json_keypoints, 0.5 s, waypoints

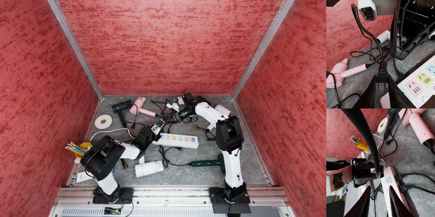R 386 9 143, -17 84 -51, 65 -29 -70, 39. L 372 68 112, 83 -45 -31, -54 -79 -30, 26. Camera -90 44 877, 62 0 -78, 0 -100 0
{"right": {"points": [406.5, -92.5, 204.7, 366.7, 17.1, 164.0, 404.8, -0.1, 122.8]}, "left": {"points": [271.9, 122.4, 150.2, 359.3, 49.6, 105.5, 384.5, 86.2, 119.4]}}

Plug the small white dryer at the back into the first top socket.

{"right": {"points": [411.4, -66.2, 200.9, 373.0, 42.4, 157.8, 409.1, 26.8, 120.4]}, "left": {"points": [272.1, 122.1, 150.5, 366.8, 59.8, 109.8, 377.6, 75.6, 115.7]}}
